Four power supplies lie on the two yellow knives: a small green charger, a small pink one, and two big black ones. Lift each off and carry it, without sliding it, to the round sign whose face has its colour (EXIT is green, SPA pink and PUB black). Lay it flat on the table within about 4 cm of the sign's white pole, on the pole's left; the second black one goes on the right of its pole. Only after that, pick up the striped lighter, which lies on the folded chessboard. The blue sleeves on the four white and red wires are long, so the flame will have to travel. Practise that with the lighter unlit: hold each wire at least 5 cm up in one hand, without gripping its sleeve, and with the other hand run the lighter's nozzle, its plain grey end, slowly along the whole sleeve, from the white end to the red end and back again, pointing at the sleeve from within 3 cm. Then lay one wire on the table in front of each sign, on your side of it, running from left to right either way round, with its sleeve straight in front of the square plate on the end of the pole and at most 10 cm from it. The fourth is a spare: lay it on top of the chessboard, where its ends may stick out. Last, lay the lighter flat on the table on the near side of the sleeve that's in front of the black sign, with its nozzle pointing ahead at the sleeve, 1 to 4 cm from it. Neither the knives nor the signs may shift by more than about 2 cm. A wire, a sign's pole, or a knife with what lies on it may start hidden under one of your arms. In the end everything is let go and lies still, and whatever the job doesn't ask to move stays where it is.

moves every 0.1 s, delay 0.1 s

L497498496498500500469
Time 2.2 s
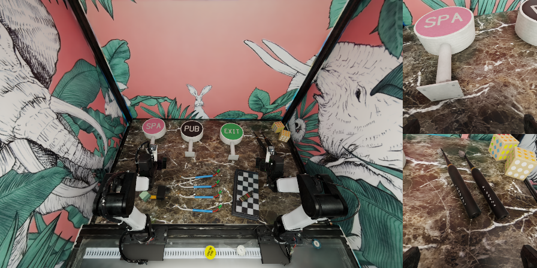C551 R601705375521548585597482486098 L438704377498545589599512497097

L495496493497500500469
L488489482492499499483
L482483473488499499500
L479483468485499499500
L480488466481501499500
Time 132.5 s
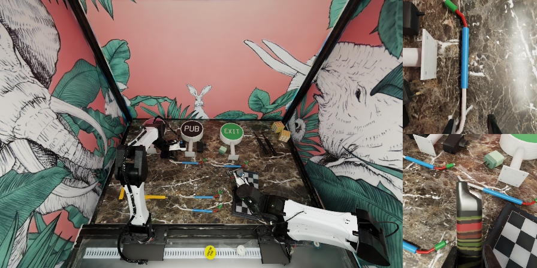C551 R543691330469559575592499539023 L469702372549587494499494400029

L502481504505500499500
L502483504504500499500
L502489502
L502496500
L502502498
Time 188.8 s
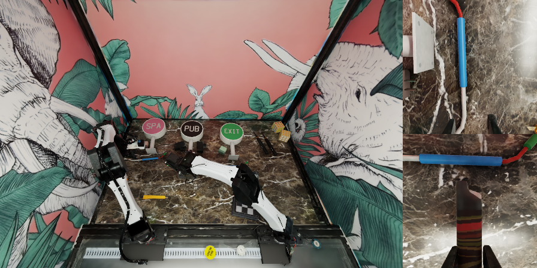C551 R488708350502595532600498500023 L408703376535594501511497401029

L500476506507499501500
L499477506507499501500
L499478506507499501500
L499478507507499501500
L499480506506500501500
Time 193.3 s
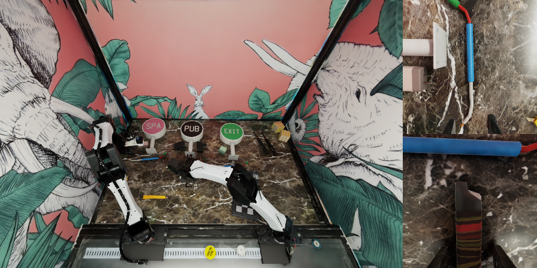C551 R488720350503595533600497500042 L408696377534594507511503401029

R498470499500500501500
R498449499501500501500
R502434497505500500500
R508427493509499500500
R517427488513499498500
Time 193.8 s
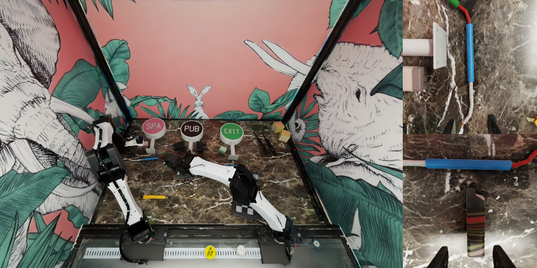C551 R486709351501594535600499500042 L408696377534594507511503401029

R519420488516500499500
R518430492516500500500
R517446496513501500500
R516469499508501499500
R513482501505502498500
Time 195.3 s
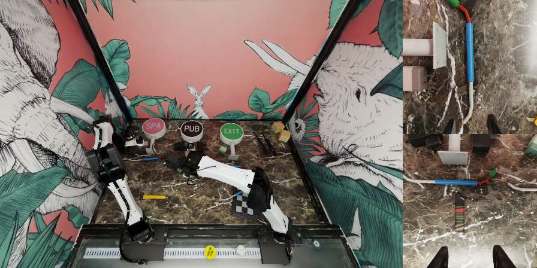C551 R492684347502586552600497500042 L408696377534594507511503401029

R499502500
R499502500
R499502500
R499502500
R499502500
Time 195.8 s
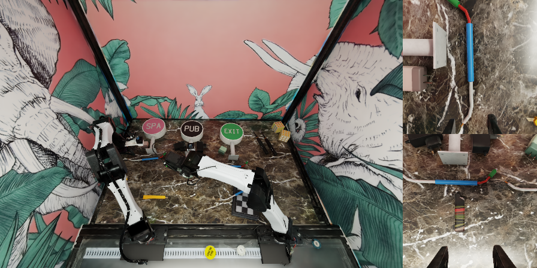C551 R492684347502586552600497500042 L408696377534594507511503401029

R499502500
hold
hold
hold
hold
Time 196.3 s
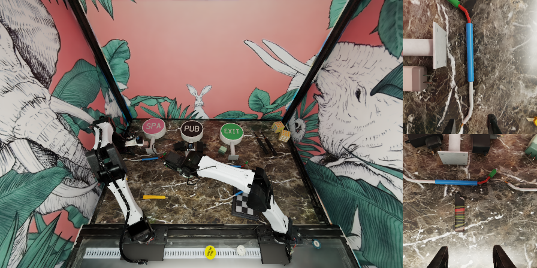C551 R492684347502586552600497500042 L408696377534594507511503401029

hold
hold
hold
hold
hold
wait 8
done
